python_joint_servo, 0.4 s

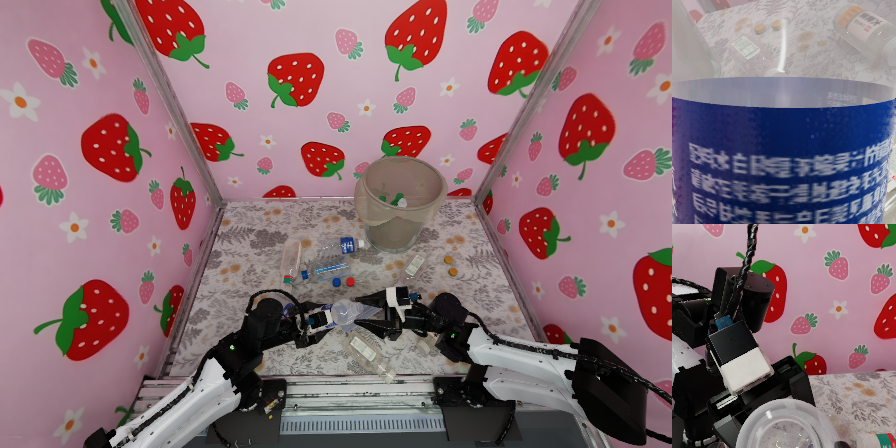R joints 52 62 18 51 -32 5, 132 6 260, 10 99 11, 100 -10 -2, 50. L joints -41 32 18 -11 20 32, 152 93 168, 41 -82 -39, -89 -28 -35, 56. Camera -118 62 883, 64 0 -77, -1 -100 -1
right.servo_j([0.914, 1.078, 0.309, 0.892, -0.567, 0.087])
right.gripper.move(0.050)
left.servo_j([-0.721, 0.556, 0.306, -0.187, 0.358, 0.560])
left.gripper.move(0.056)

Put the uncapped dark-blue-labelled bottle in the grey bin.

right.servo_j([0.920, 1.075, 0.306, 0.909, -0.554, 0.090])
right.gripper.move(0.051)
left.gripper.move(0.053)
